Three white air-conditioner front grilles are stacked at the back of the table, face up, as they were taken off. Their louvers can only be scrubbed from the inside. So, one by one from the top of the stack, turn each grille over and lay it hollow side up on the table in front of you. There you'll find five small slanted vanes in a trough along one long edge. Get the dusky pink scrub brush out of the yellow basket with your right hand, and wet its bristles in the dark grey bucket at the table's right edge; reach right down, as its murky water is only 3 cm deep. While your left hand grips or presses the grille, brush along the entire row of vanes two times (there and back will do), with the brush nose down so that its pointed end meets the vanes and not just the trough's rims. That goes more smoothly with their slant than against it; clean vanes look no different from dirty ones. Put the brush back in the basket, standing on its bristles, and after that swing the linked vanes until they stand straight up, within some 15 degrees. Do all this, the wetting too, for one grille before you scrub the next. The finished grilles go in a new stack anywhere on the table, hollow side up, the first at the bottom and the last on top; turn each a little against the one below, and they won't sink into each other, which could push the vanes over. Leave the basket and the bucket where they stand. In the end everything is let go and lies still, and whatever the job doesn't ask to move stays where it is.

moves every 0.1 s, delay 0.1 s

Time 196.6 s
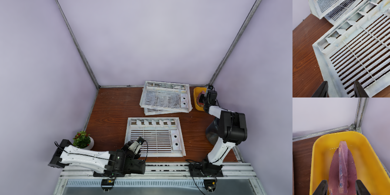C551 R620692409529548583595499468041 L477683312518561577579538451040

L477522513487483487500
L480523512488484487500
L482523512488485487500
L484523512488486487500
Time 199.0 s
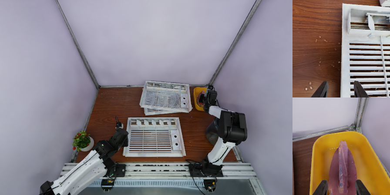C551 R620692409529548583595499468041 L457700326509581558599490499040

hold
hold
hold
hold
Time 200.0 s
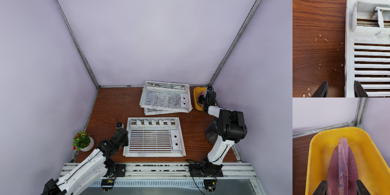C551 R620699409529552581595498467041 L456706329507582557600491500040

R508523518 L508510516503502498500
R507519517501501500500 L506509514502502498500
R505512513 L506507513502501498500
R504508510 L506505512502501498500
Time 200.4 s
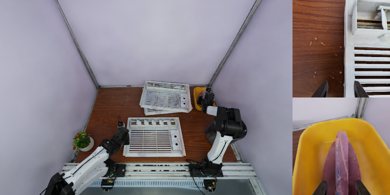C551 R622705412529553580594498467041 L457710332508582557600491500040

R503504509 L506506510
R503504508 L504506509
R503505508 L504505508
R503506507 L503505508
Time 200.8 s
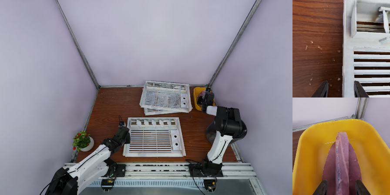C551 R622705413529552580594498467041 L458713334508582557600490500040

R502506505 L503505508
R502505502 L503503506
R501502501 L503501504
L503499503
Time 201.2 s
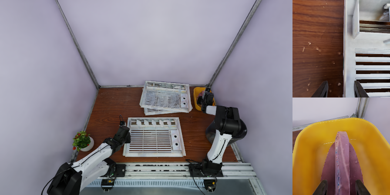C551 R622707414529552580594498467041 L458715336508582557600491500040

L502499501
hold
hold
hold
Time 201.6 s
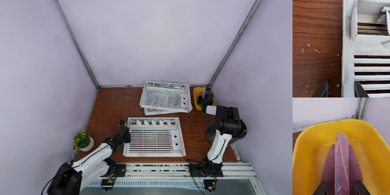C551 R622706414529551581594499466041 L458715336508582557600490499040

R500501500500500500460 L501500500500501500460
R500501500500500500460 L501500500500501500460
R500501500500500500483 L501500500500500500483
R500501500499500500483 L499501500500500501495
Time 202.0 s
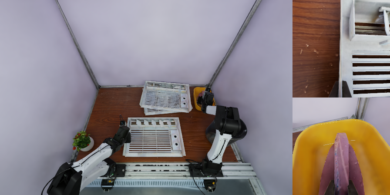C551 R622706414529551581594499466018 L459714336509581557599490499006

R500501500499500500483 L499501500500500501495
L498501500500499501495
R499487499
R499473498
R499459497 L498501500
R499446495
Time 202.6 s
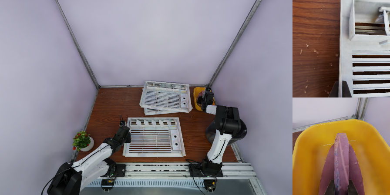C551 R623706415529553580594498466018 L459714336509581557599490498006

R499434495
R500440497505499499490
R500442494504499499490 L498500501
R500445490
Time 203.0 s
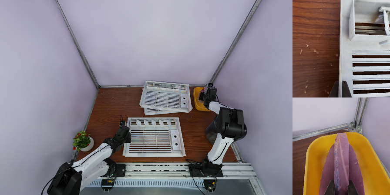C551 R623692414529553580594499466018 L459714336509581557599490498006

R499442488 L498500501
R499446490
R500445483502500500490
R501449474500500500490
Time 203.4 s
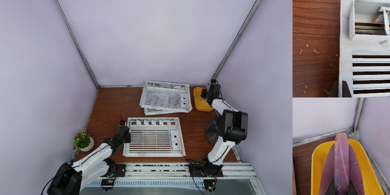C551 R623683413529554579594499466018 L459714336509581557599490498006

R501449466498500501490
R500454473
R499454471500499500490
R499457467499498501490
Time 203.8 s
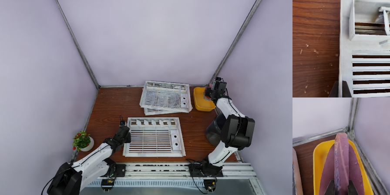C551 R624672405529557577594499465018 L459714336509581557599490498006

R500458460497498501490
R500461468
R498460467499498499490
R496462464498497500490
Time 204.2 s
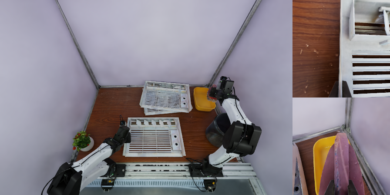C551 R626664396528561574593500465018 L459714336509581557599490498006

R497462458496498501490
R498466466
R497467464499498500490
R496472460497497500490
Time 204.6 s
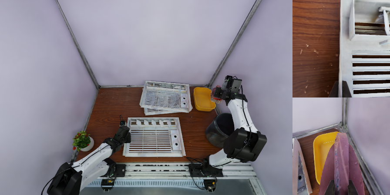C551 R627657388527564572593500464018 L459714336509581557599490498006

R497472452495497501490
R496473463498497500490
R495474461498497500490
R494479458497496500490
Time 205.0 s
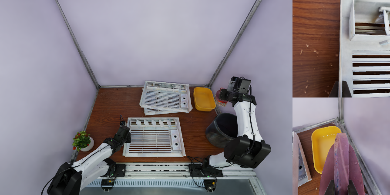C551 R628652377526568568593500464018 L459714336509581558599490498006

R496482451495497501490
R496482447495497501490
R494483446495496501490
R493486448495495501490
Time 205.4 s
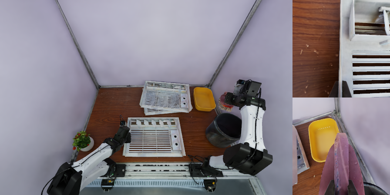C551 R630649363525573564593500463018 L459714336509581558599490498006

R492490448494495501490
R491492448494495501490
R490493449494495502490
R490494449494494502490
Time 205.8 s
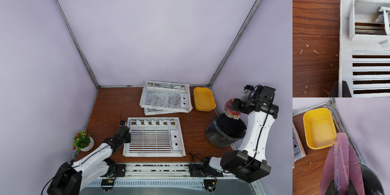C551 R632648350525577559592500462018 L459714336509581558599490498006

R489494449494494502490
R487496451493493502490
R487511466488493505490
R488526482483493507490
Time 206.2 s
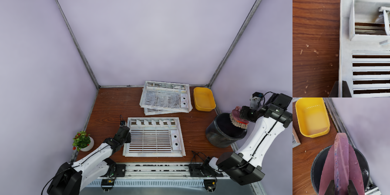C551 R635647334524582552592499460018 L459714336509581558599490498006

R488526492486493507490
R492532500484495507490
R493534504484497506490
R493536505484497506490
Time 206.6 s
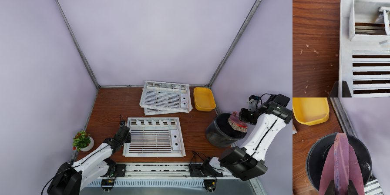C551 R635655335516589542594500465018 L459714336509581558599490498006

R495542502485499506490
R496545499487500505490
R496543499490500503490
R497543500494500502490
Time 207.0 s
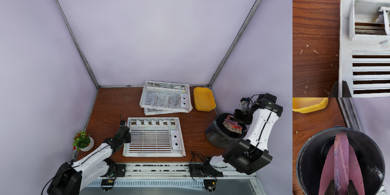C551 R634669337508596528594501466018 L459714336509581558599490498006

R497542499
R496539498
R496525498
R497516499502499497490
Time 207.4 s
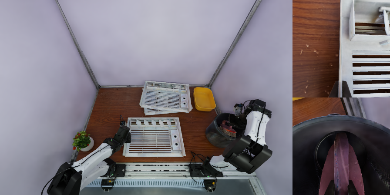C551 R634682337506597523594502465018 L459714336509581558599490498006

R497512500502499497490
R495514498
R493513496
R493511496
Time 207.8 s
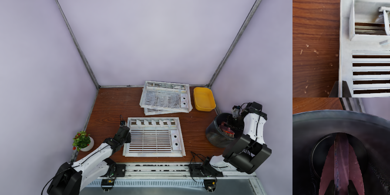C551 R635688337508597524594501465018 L459714336509581558599490498006

R493509496
R493507496
R493506496
R493506497
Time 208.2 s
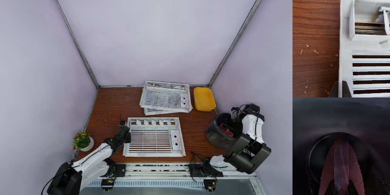C551 R635692337508597524594501465018 L459714336509581558599490498006

R493505497
R493503497
R493500497
R493499497
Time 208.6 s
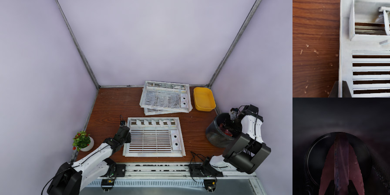C551 R635694337508597524594501465018 L459714336509581558599490498006

R493499497
R493499497
R493499497
R495499496
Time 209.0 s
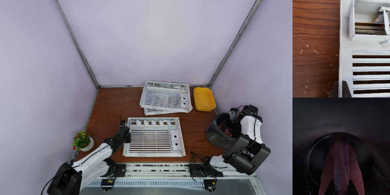C551 R634693337509596526594500466018 L459714336509581558599490498006

R497500496
R498501497
R498501497
R498501497
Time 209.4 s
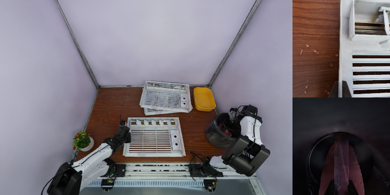C551 R634693337509596526594500466018 L459714336509581558599490498006

R498501497
R498501497
R499501498
hold
hold
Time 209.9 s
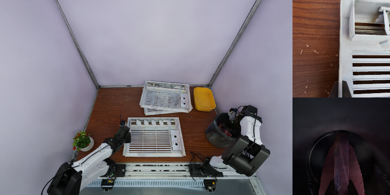C551 R633693336508596525594501466018 L459714336509581558599490498006

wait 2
R500476500
R500453501
R502431502
R502423502502500499490
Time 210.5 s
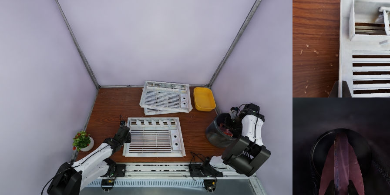C551 R633686337509596525594500466018 L459714336509581558599490498006

R495431491505500499490
R492439485509500499490
R489446479514499497490
R488444478520498495490
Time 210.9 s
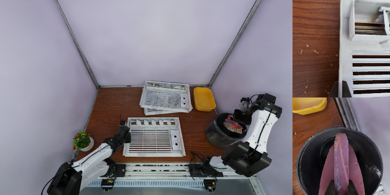C551 R634663335514593533594498465018 L459714336509581558599490498006

R480444483522496493490
R474446489523494493490
R465464502515491496490
R459480512508490499490
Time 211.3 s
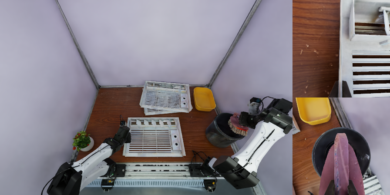C551 R626646327522583552594497465018 L459714336509581558599490498006

R465492516503492501490
R467497515501495502490
R469498512500499501490
R477498509
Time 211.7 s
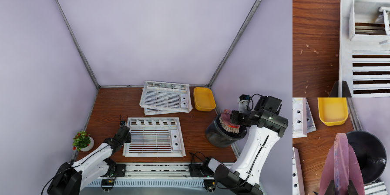C551 R612644331514583555598499478018 L459714336509581558599490498006

R477500509499502501490
R476501510498503501490
R466502514497500501490
R465502515498501501490
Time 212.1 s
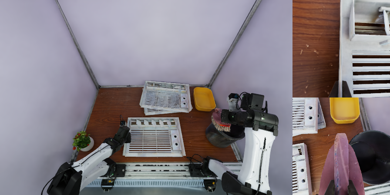C551 R599645333509584553599499485018 L459714336509581558599490498006

R480500512499504500490
R481500513500505500490
R477500514500504500490
R475500515
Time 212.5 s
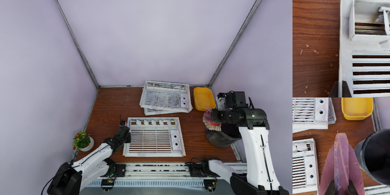C551 R589647335506587550599499488018 L459714336509581558599490498006

R473502516500502500490
R471502517501503500490
R466504518501501501490
R464506518501501501490
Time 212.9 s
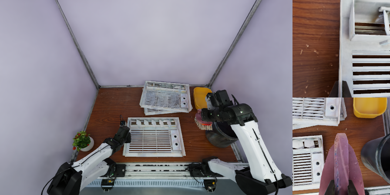C551 R578650337504589546600499494018 L459714336509581558599490498006

R464507519501501501490
R461507521502501501490
R472504520503502501490
R470504521503502501490
